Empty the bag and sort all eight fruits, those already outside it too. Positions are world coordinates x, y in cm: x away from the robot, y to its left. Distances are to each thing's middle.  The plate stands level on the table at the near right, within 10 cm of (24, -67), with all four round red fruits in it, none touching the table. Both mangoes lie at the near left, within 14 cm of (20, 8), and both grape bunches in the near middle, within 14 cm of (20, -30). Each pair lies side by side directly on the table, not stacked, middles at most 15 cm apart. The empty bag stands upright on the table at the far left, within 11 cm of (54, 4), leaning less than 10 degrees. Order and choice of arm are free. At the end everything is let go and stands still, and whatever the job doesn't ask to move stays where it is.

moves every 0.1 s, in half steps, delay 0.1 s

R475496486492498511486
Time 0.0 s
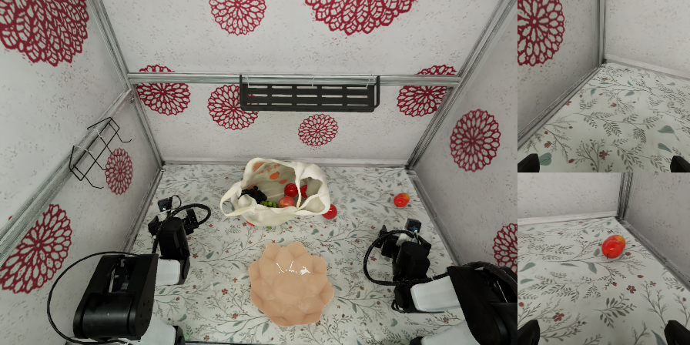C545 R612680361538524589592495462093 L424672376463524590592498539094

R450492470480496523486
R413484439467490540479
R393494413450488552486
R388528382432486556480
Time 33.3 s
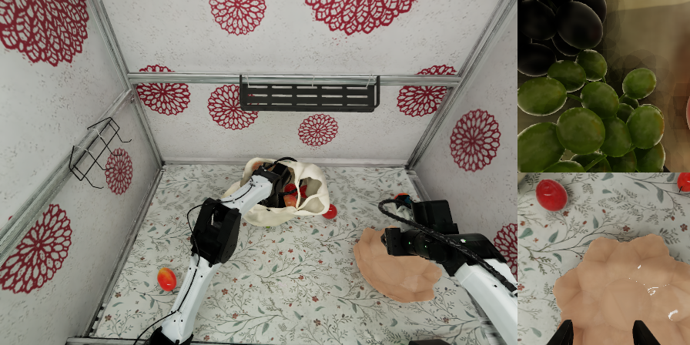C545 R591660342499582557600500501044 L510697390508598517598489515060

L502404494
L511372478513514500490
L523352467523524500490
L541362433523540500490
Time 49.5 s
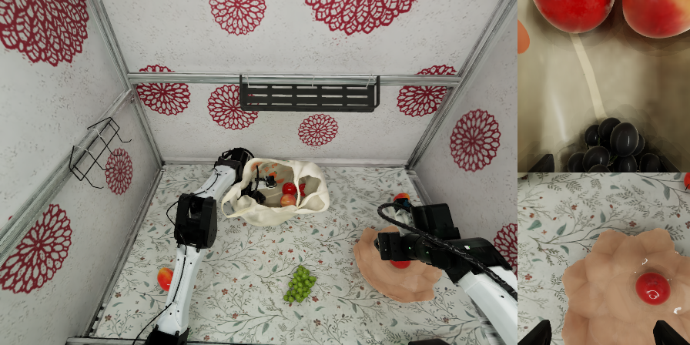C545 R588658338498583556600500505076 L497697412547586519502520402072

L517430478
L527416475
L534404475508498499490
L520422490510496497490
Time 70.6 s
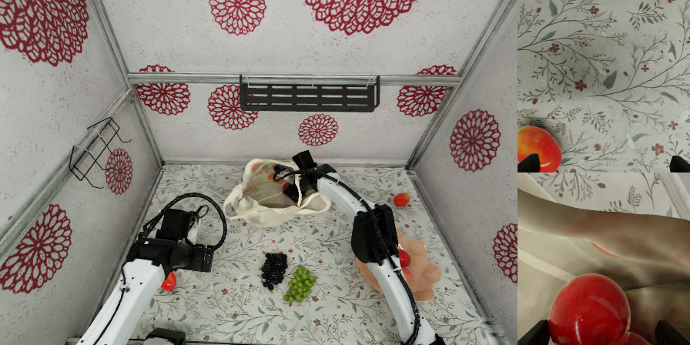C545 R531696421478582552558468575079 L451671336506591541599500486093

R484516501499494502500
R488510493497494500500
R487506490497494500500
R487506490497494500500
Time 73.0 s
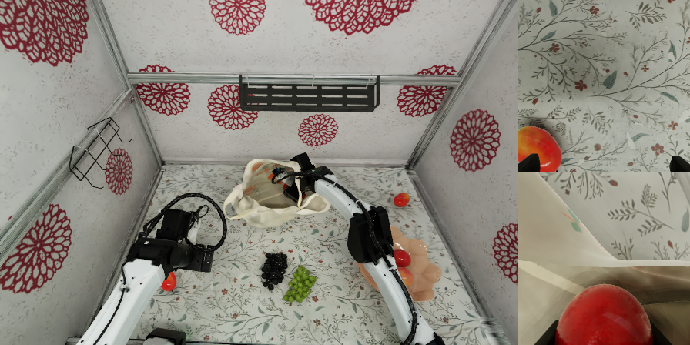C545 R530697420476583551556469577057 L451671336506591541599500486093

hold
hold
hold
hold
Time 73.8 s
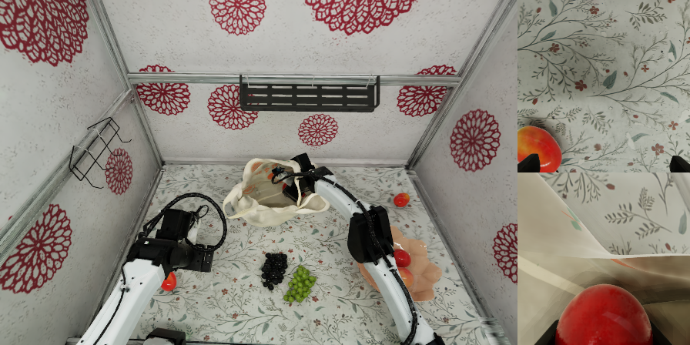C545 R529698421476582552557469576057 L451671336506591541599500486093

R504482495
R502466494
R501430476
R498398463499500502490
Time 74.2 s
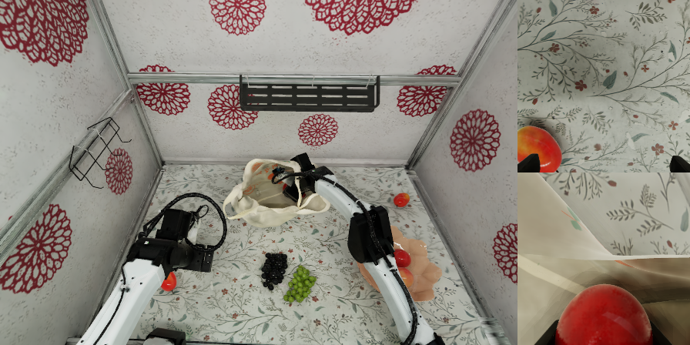C545 R530696418477584549557471577057 L451671336506591541599500486093

R484374425499500504490
R471356393502500507490
R464360369503500510490
R457368372505502514490
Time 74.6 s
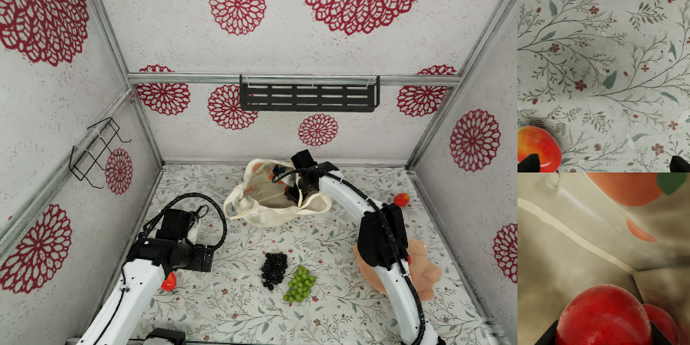C545 R528682401477587544556475579057 L451671336506591541599500486093

R468378380503496520490
R480386384497492523490
R519404386491486521490
R553418384487482520490
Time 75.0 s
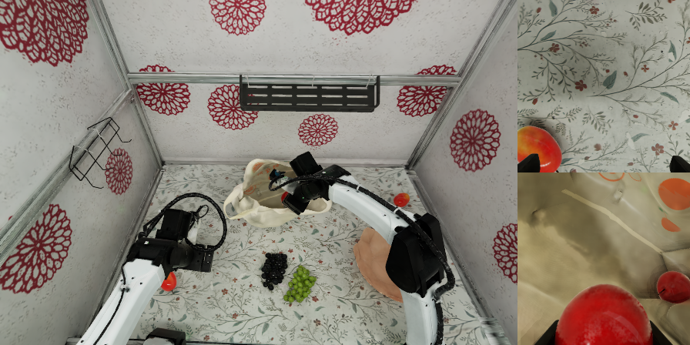C545 R525666380469586541555481581057 L451671336506591541599500486093

R586450380483484509490
R606472384483488499490
R615494392483490492490
R620508398483490489490
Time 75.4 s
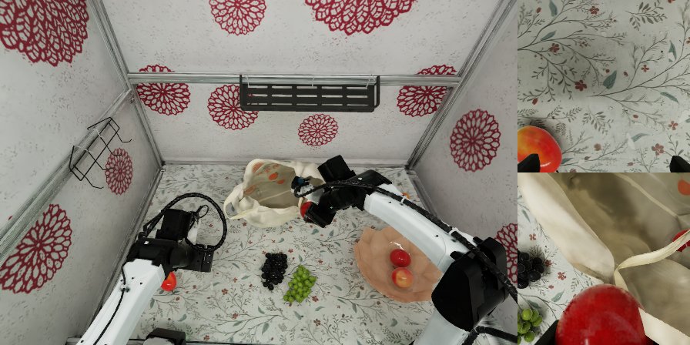C545 R542661361468589532554490584057 L451671336506591541599500486093

R631524417484486491490
R638532431488484493490
R638542454490478497490
R634548469493472500490
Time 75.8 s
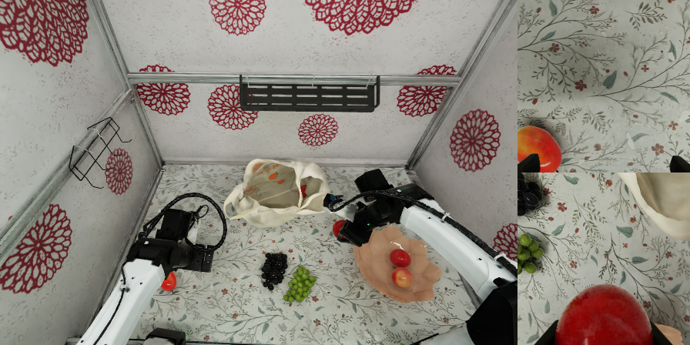C545 R568667349474594523554495584057 L451671336506591541599500486093

R629554485495468504490
R627562491496464505490
R602578498497464508490
R581596499497466508490
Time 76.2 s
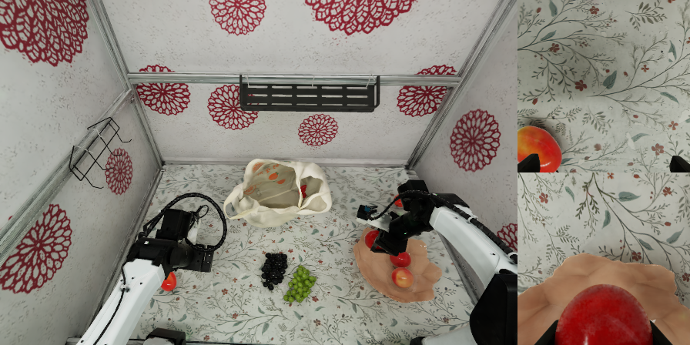C545 R592677346474595517550499587057 L451671336506591541599500486093

R538592503500470507490
R509580512507476508490
R494556518510482507490
R490542520510488507490
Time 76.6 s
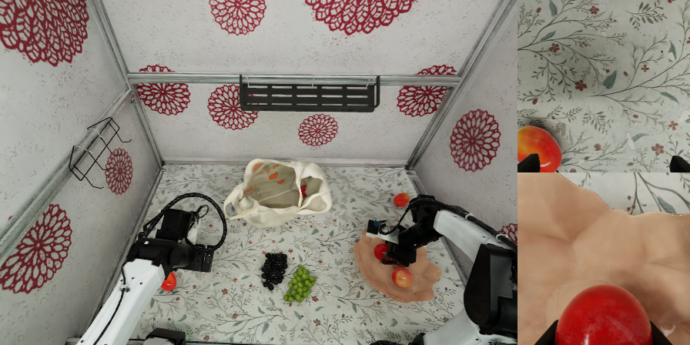C545 R598692345471595511542502591057 L451671336506591541599500486093

R491522521508490506490
R492510517505492506490
R492504511505494506490
R490502507502494507490
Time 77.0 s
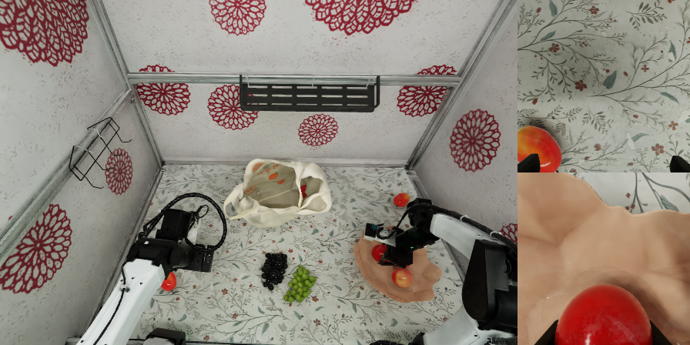C545 R598694347472595514541499591057 L451671336506591541599500486093

R489504504500494507490
R489502504500494507490
R492500504501494506490
R494498505502496504490
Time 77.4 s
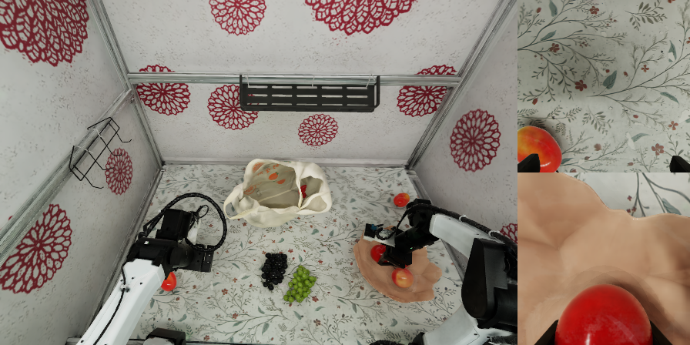C545 R597696346470594513539500592057 L451671336506591541599500486093

R496494505
R499496504
R501496506
R502498504
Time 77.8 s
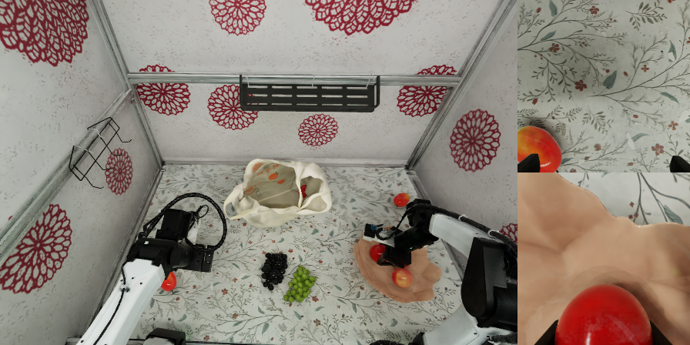C545 R597695347468594514538499592057 L451671336506591541599500486093

hold
hold
hold
R501500498498500499518
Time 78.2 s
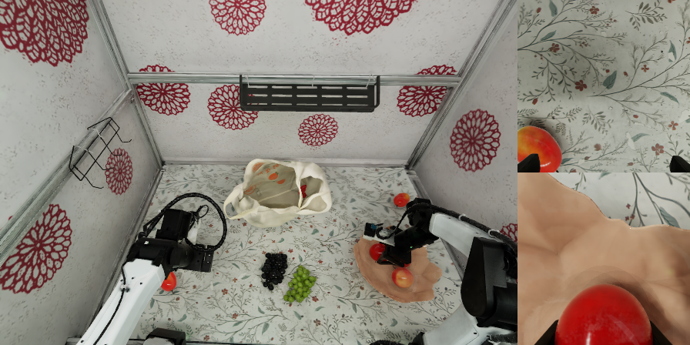C545 R597695347468594514538499592057 L451671336506591541599500486093

R501500498498500499518
R501498498498500499516
hold
R502486497
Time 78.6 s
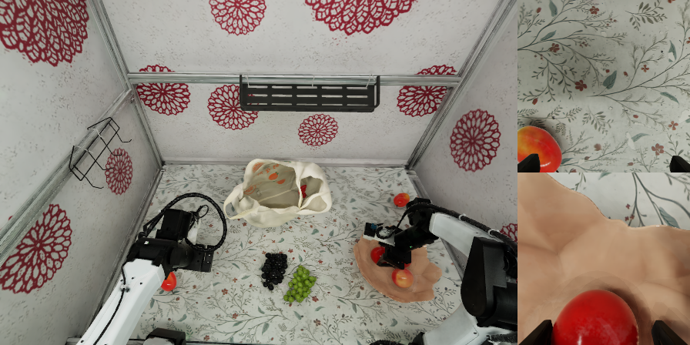C545 R597695347468594514538499592073 L451671336506591541599500486093

R505472496
R512440494
R517412491
R521386486
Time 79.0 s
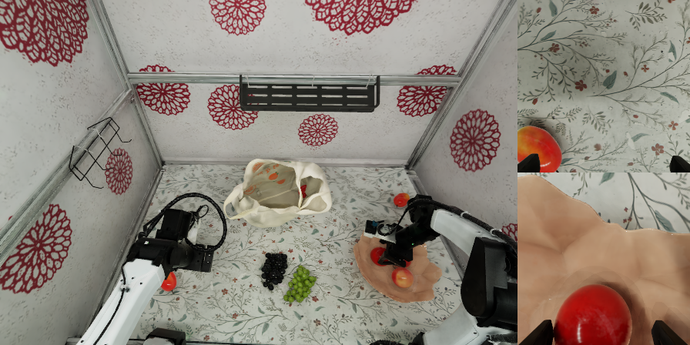C545 R597689348468594513537500593073 L451671336506591541599500486093

R524372478
R470388480502496497500
R413408482504490495500
R368424488506486492500
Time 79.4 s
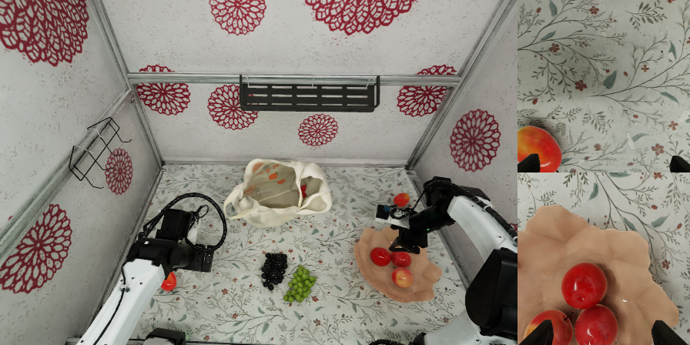C545 R595671349469594516534495594073 L451671336506591541599500486093

R359426503510490490500
R370428519515498487500
R376432531518502486500
R377442542520504487500
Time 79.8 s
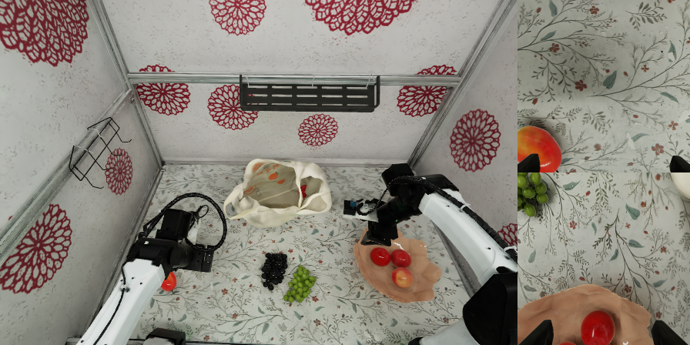C545 R568659350470594518519487597073 L451671336506591541599500486093

R378456555520506487500
R383480572520508487500
R382490586521508489500
R394512606524510491500
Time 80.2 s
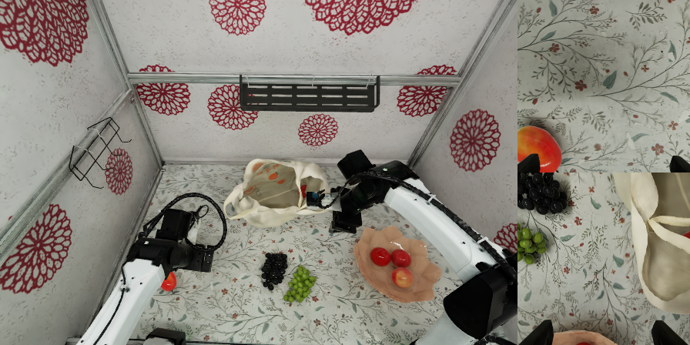C545 R545654358473594523512479597073 L451671336506591541599500486093

R402528622525512494500
R427554633525514497500
R441566644524514498500
R462574649527512498500
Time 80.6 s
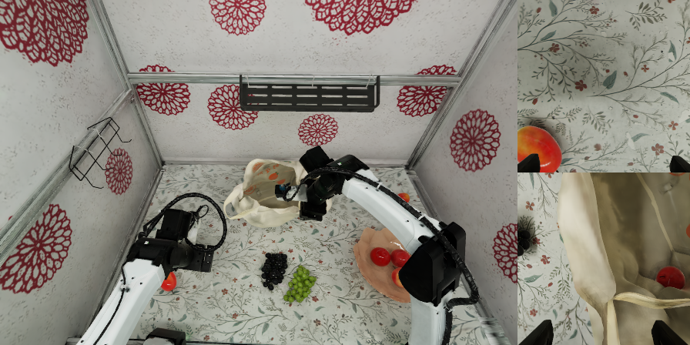C545 R530664375477593529512473595074 L451671336506591541599500486093

R473570658528508499500
R511562654529502495500
R548552655529498492500
R575530625526494489500
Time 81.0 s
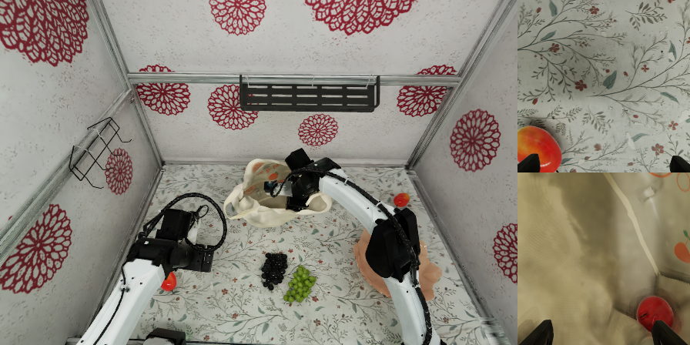C545 R528679395479591535512467593074 L451671336506591541599500486093

R579514598521492489500
R551498559517492491500
R519488537516494495500
R502490524512496497500
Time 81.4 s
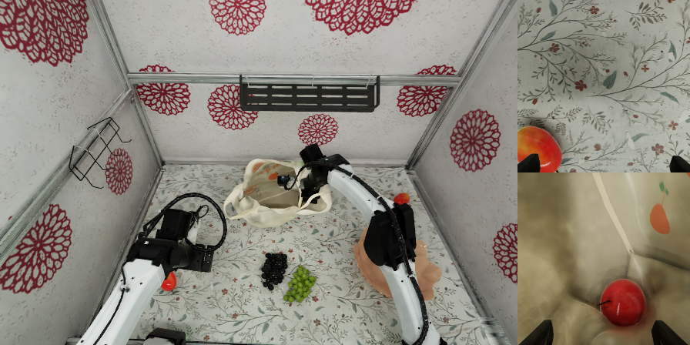C545 R539682405482590539509462592074 L451671336506591541599500486093

R497492520511498498500
R498492519510500497500
R498492519510500500500
R498494516508502499500
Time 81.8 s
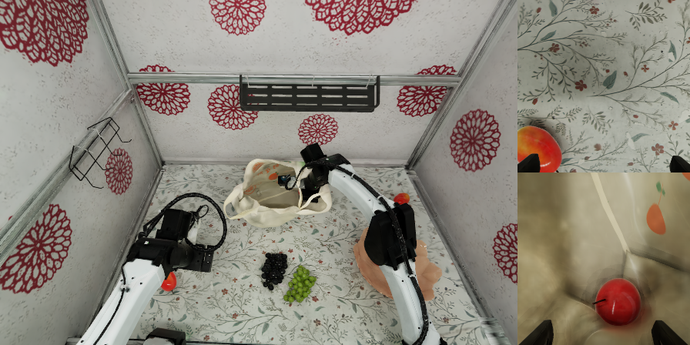C545 R539681406482589542507459591074 L451671336506591541599500486093

R499498512506502499500
R501502506
R500502503
hold
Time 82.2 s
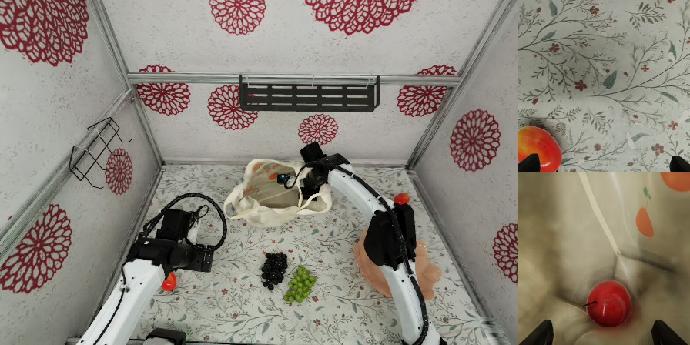C545 R538680407482588544508457590074 L451671336506591541599500486093

R501504498
hold
hold
hold
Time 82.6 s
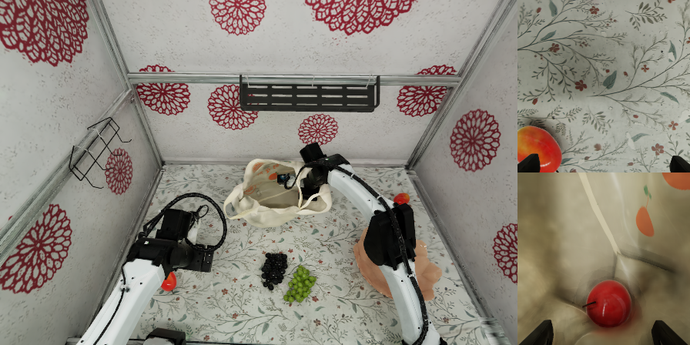C545 R538681408482588544508457590074 L451671336506591541599500486093

R473512492503502500500
R445524486504504501500
R459530491504510498500
R486528502504516495500
R545516524502520494500
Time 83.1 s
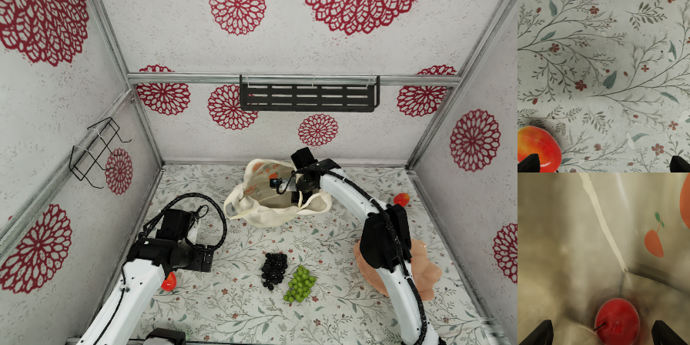C545 R530683405483587546506455589074 L451671336506591541599500486093

R592508537499522492500
R599514545498518493500
R586518545498514493500
R550534533496506495500
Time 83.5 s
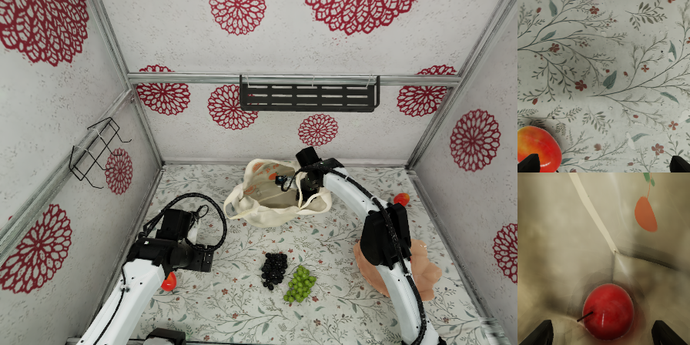C545 R544686414490587548515454587074 L451671336506591541599500486093

R521548521495500496500
R506550512495498496500
R502542514
R501528518
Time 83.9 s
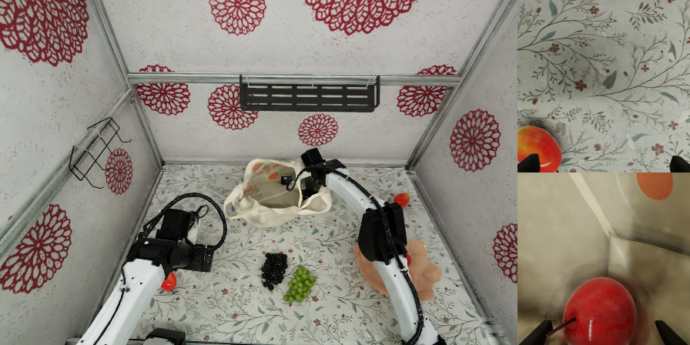C545 R545695415492589545514456589074 L451671336506591541599500486093

R501518521
R501508516
R503502510
R504498505
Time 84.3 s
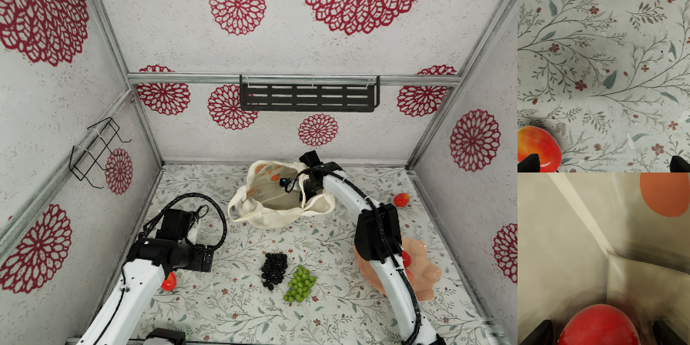C545 R544697417492589546514456589074 L451671336506591541599500486093

R502498504
R503498502
R503498502
R503498502
R503498502
hold
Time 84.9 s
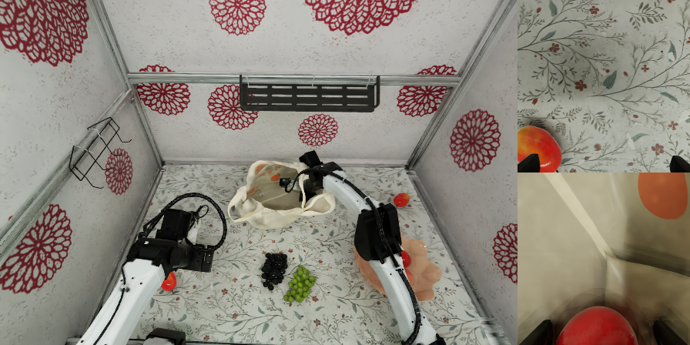C545 R544697418492588546514455588074 L451671336506591541599500486093

hold
hold
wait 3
R501502498
R501504498
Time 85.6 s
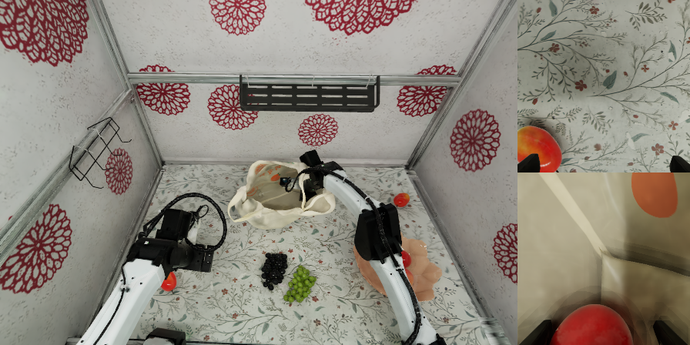C545 R545696418492588547514455588074 L451671336506591541599500486093

R500504497
R501504496
hold
R501502496
R501502498
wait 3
R504502498499500502490
R507502498499500502490
R512502497500500500494
R516496499
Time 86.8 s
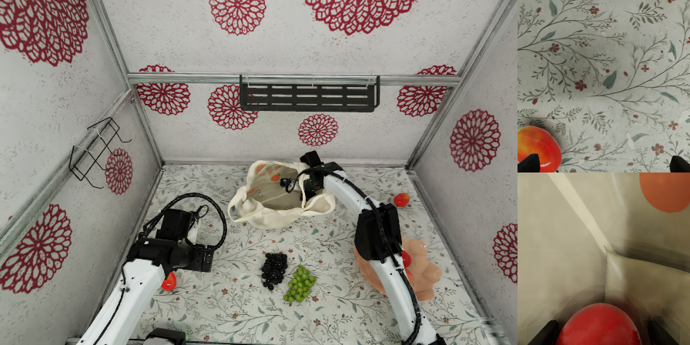C545 R546698417492589546514456589064 L451671336506591541599500486093

R512488501502500501460
R510488500502500501460
R509486502502500501460
R503486500502500501460
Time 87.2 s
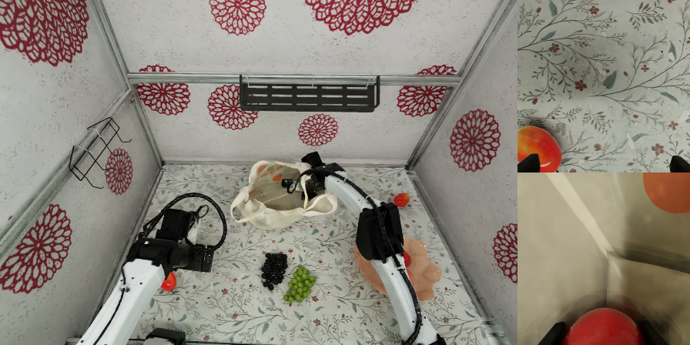C545 R547698418492589546514456588053 L451671336506591541599500486093

R501486498502500501460
R501486498502500501460
R501474498
R501462498
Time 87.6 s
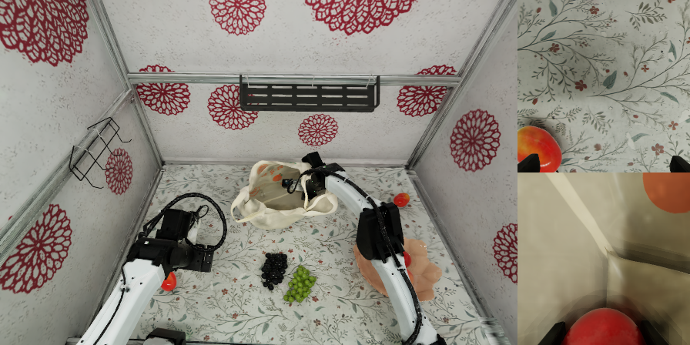C545 R547698418492589546514455588053 L451671336506591541599500486093

R501440486
R499418472
R495404461
R491396456508498503490
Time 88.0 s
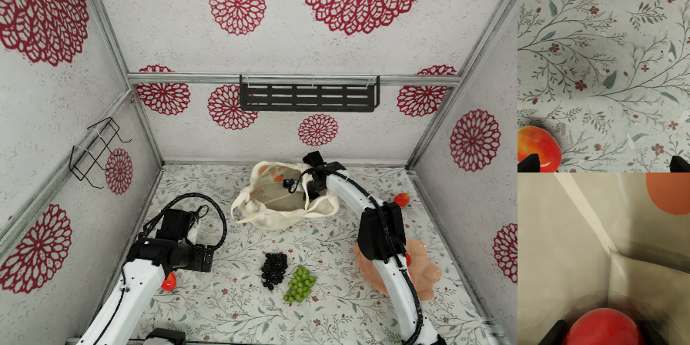C545 R549693412494590543514458590053 L451671336506591541599500486093

R486416472509498504490
R486446489508500503490
R482472497
R484486498
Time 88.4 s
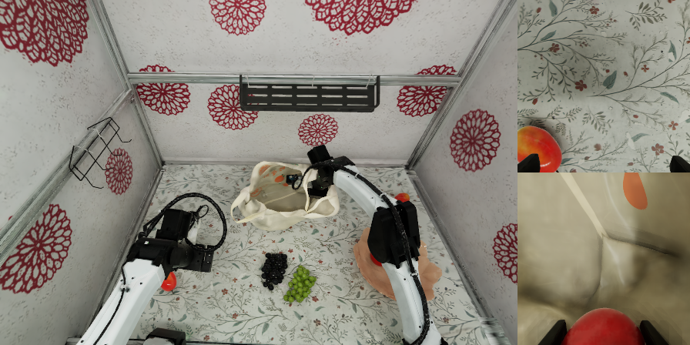C545 R549686410493589545514456589053 L451671336506591541599500486093

R484484498
R486484499
R487484500
R490484503
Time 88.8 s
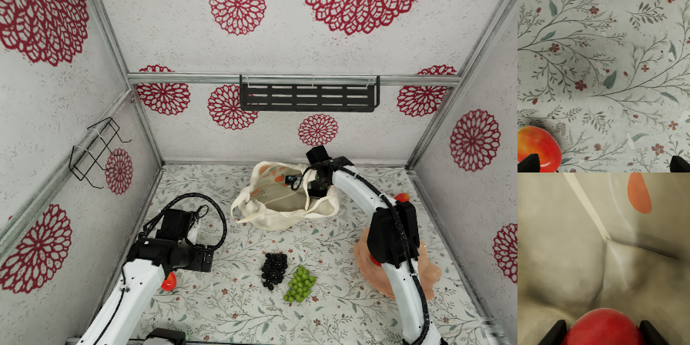C545 R548686410492589544513457589053 L451671336506591541599500486093

R496484505
R499486504
R499486504
R499488504
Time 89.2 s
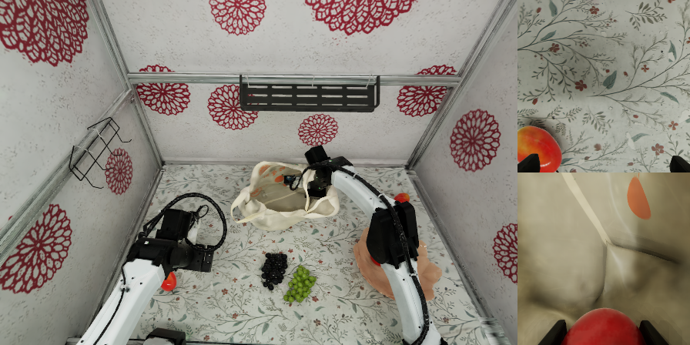C545 R547685409492589545514457589053 L451671336506591541599500486093

R499488504
R500490503
R502496501
hold
